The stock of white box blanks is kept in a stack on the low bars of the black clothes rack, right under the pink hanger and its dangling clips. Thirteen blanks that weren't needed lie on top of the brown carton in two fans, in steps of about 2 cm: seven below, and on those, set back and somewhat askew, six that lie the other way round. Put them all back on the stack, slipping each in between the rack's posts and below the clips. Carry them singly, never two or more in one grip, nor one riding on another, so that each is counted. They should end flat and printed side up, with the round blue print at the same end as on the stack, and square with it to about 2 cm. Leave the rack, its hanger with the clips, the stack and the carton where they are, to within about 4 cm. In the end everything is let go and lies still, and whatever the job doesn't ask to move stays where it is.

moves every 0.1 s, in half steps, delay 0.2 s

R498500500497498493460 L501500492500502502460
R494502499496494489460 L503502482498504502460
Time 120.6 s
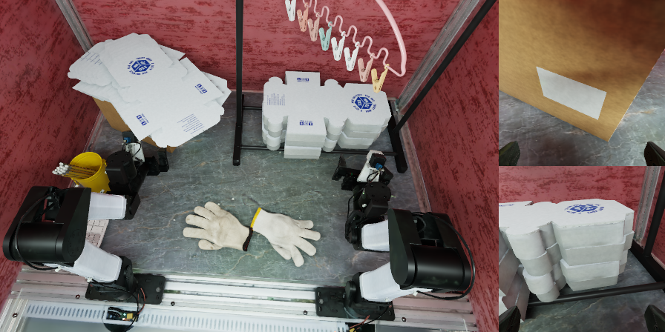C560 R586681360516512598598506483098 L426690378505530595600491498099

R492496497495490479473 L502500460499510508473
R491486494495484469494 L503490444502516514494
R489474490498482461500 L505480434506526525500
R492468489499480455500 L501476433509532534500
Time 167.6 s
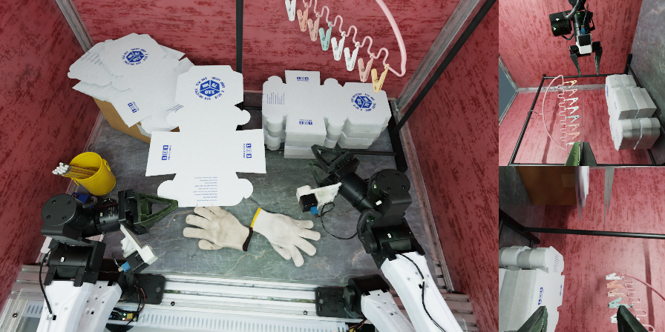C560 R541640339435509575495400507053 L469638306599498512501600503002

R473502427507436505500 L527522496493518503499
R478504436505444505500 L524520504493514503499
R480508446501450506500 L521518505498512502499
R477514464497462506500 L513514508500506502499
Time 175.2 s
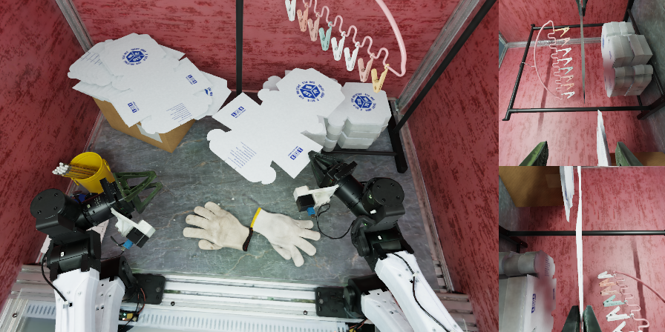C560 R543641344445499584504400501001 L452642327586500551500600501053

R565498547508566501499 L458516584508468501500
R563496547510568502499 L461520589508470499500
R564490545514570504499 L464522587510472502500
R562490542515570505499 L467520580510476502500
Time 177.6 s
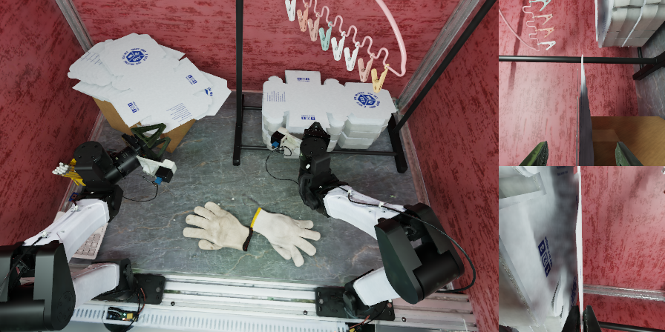C560 R554659377524514596504401514001 L450652366572502570501600496053

R502492512 L502492500
R501492508 L502494500
R501492508 L502494500
R501492508 L502494500
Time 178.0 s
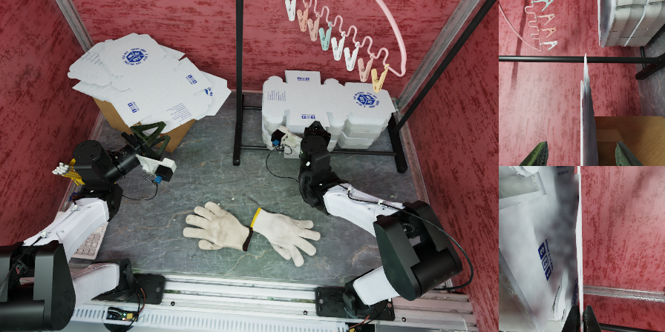C560 R554660378524515596505401514001 L451651366572502569501600496053

R503492509 L502494500
R501492508 L500494500
R501492506 L500496500
R499492504
R500492502
R500492500
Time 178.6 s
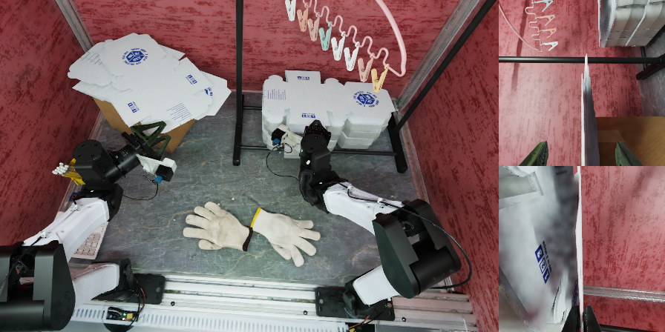C560 R554659379523515596505401514001 L451651366572501570501600497053

R500492500
R500494500
R500496500
hold
hold
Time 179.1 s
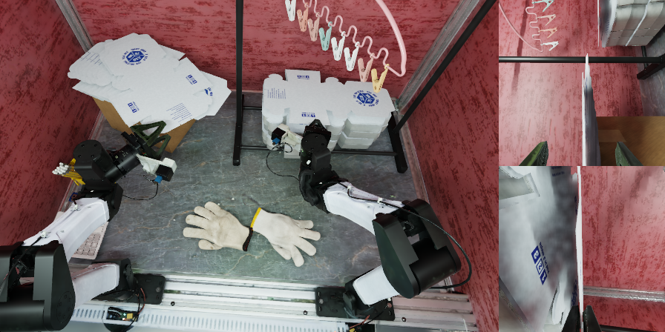C560 R554659379523514596506401513001 L451651366572501570501600497053

hold
hold
hold
L500500500500500500460
L500500500500500500460
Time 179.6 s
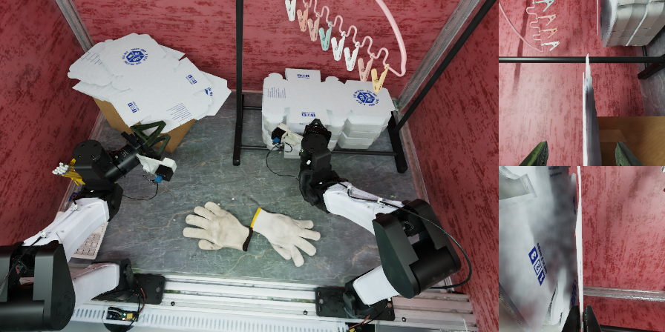C560 R554659379523513596506401512001 L451650366572501570501600498053

L500500500500500500464
L500500500500500500485
hold
hold
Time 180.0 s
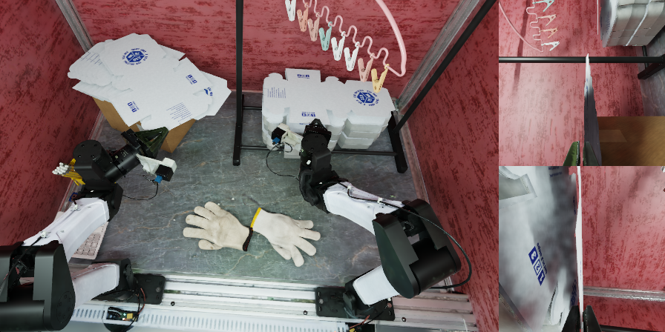C560 R554659379523513596506401512001 L451650366572501570501600498002

hold
hold
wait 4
R500500500498500500540 L500496500
R500500500498500500540 L500494500
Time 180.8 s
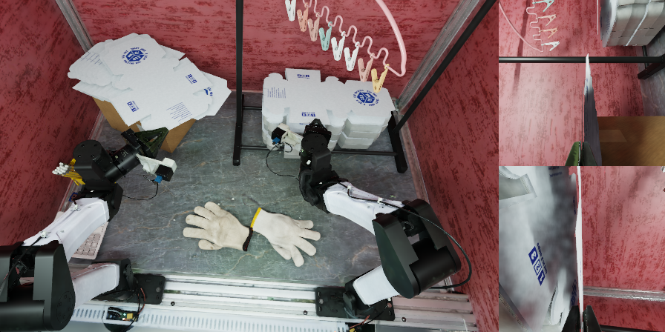C560 R554659379523513596506401512001 L451650366572501570501600498002

R502518498482500499540 L500486498
R503534496464500500514 L501480494
R505540495451500502507 L502472490
R510540489442500505500 L500470486
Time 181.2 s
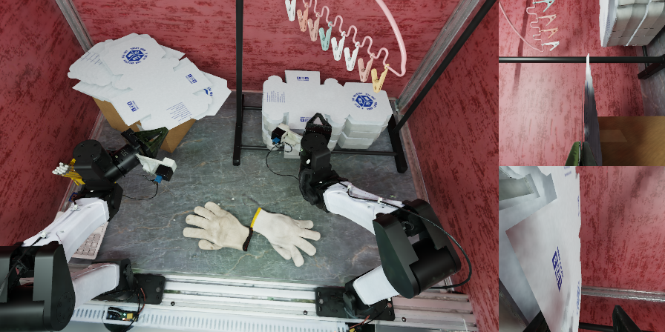C560 R554660380523518596506402517053 L451649366572501570501600498002

R511524483442502507500 L501472480498504500499
R511512480444502509500 L502472472
R508500473458502507500 L506478461496510499499
R507494467469504505500 L510484449494514499499
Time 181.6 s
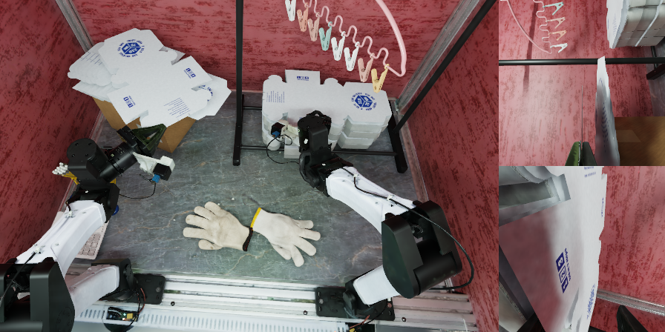C560 R554660382522540589510408538053 L451643363572499570501600501002

R501488443488502500500 L519492432494522499499
R496470426507502497500 L521502418492526499499
R493460428517502497500 L520514426488526498499
R489458431519494495500 L521530430484526499499
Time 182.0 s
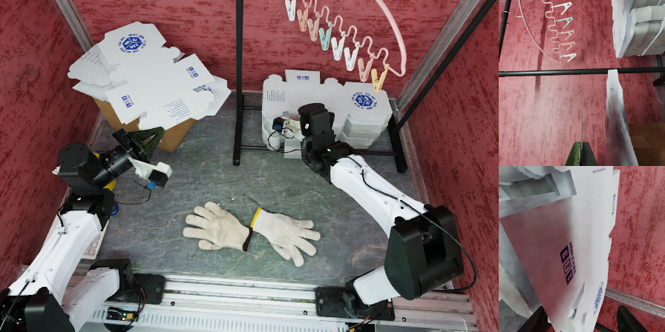C560 R554657377521547586513412545053 L453636354577496564501600506002

R487458441521488493500 L521538434480526499499
R484466439520474491500 L521542432480526499499
R476464437522462491500 L519538430482528499499
R473468441519452493500 L519538432482526499499
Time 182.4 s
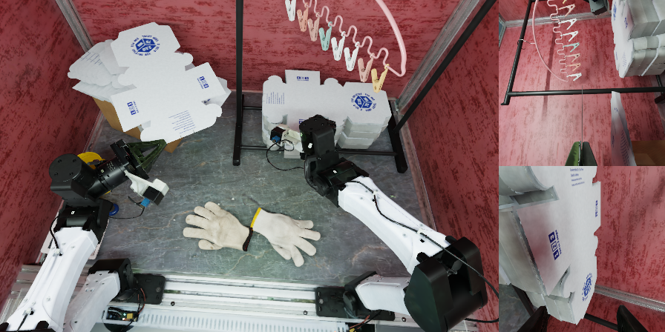C560 R551651367515538591510407537053 L457636343584496554501600506002

R466476444517444493500 L517538434480526499499
R464486446515440494500 L517538434480526499499
R466494444515438494500 L515538432478526498499
R465496442515438496500 L515536432478524498499
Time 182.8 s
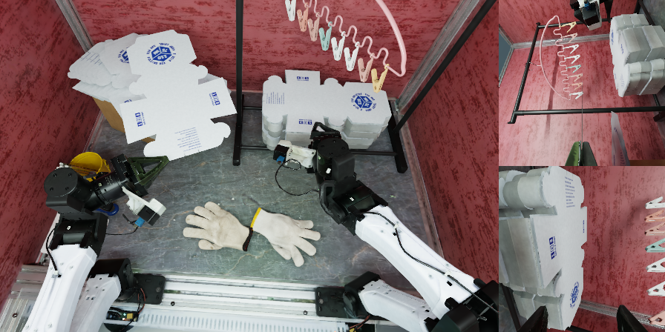C560 R548646358494528596502404529053 L460636332590496544501600507002

R461494437514436498500 L515536430478524498499
R458492436514436498500 L515536432480524499499
R458494434514434500500 L517538434478524498499
R458498433514436500500 L518534436480526499499
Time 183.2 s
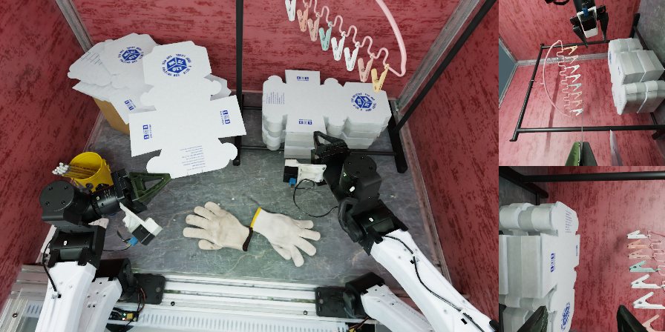C560 R546644351469521593497402521053 L462637321594497534501600507002

R458500431512436502500 L520532438482526501499
R459500427512436502500 L527530444484528501499
R461498427514436502500 L533528449486530502499
R463500425512436504500 L535526457488530502499
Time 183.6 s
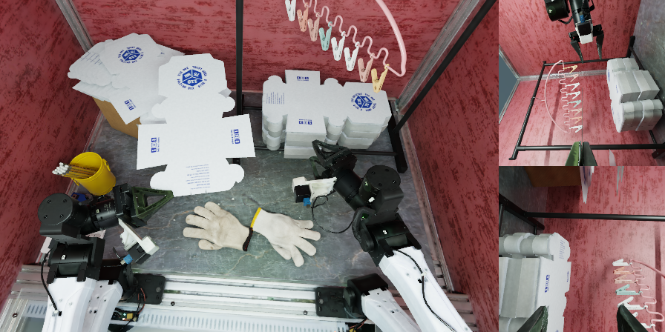C560 R543641343445513583495401513053 L465638311597498523501600506002

R466502424512436504500 L534524467489528502499
R471500427512436504500 L529524480489524502499
R475500427512438504500 L529524495488520502499
R478502436509444506500 L526524502489516502499
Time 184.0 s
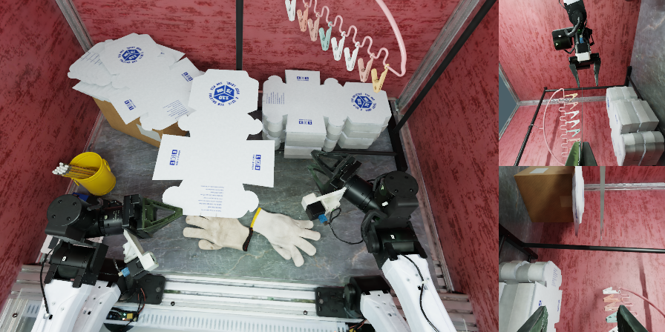C560 R540639335425506566496400505053 L471639302600499504501600504002

R481506444505450505500 L524522504491514503499
R480514462499462506500 L513520506493506503499
R479518478497472506500 L507518509
R467520493495482505500 L501514508
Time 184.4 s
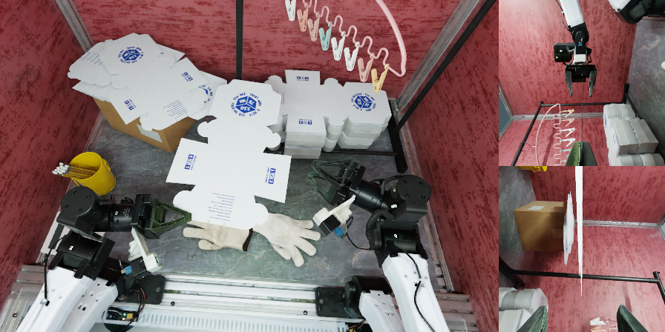C560 R538637329412500548498400497053 L475641301600499494501600500002

R459522502495488503500 L501514506
R463518502495492503500 L501514506
R472520512494500501500 L501514506
R478518513494504501500 L501514506494500501499
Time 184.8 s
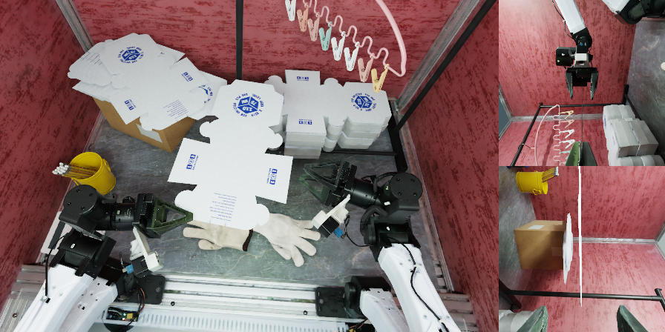C560 R532639328407499538500400498053 L475641302600499495501600501002

R475520514492504501500 L501514504
R481518515494504501500 L500510502
R488516514494506499500
R490512513496506499500
